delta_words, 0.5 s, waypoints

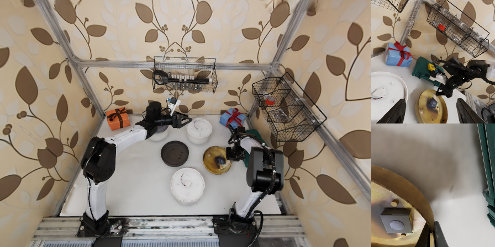R 291 819 447, 0 99 11, 99 1 -14, 6. L 24 587 558, 96 12 23, 26 -52 -81, 66. Camera 863, 2 75 66, 100 -2 0

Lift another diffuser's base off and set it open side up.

R right 1 down 10 near 20 tipnear 5 ccw 1 tipright 1 close 6 L right 0 tipaway 0 open 1
